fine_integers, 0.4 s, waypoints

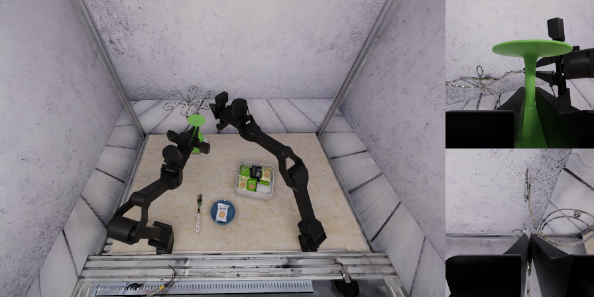R 530 108 337, 71 70 -1, 0 -1 -100, 2. L 389 173 320, 90 -36 25, -33 -93 -13, 9. Camera -216 62 878, 66 -1 -75, -1 -100 0
53007,10773,33718,-14893,6178,-6207,172,38949,17302,31971,17522,-4618,23285,855

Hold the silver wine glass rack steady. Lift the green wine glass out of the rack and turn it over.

53000,10780,33718,-14895,6176,-6205,0,36268,17045,32085,17443,-4787,23214,0
